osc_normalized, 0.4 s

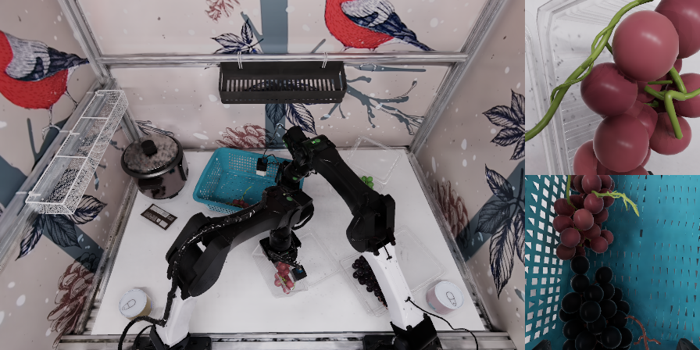R 444 15 125, 5 48 -88, 99 -16 -3, 71. L 221 13 74, -19 -3 -98, -42 91 6, 28. Camera -118 61 885, 64 0 -77, -1 -100 -1

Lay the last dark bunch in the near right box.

[0.004, 0.096, -0.333, -0.019, 0.025, 0.009, -0.68, -0.067, 0.117, -0.204, 0.025, 0.021, 0.008, 0.94]
